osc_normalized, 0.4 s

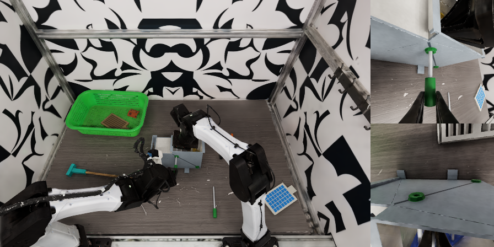R 362 -53 119, 19 18 -97, -4 -98 -19, 3. L 249 -22 118, 66 -48 -58, -4 -79 61, 13. Camera -108 -57 884, 62 -1 -79, -1 -100 1

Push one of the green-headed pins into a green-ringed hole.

[0.001, 0.002, 0.001, 0.003, -0.001, 0.002, 1.00, 0.046, 0.003, 0.003, 0.000, 0.000, 0.000, 1.00]
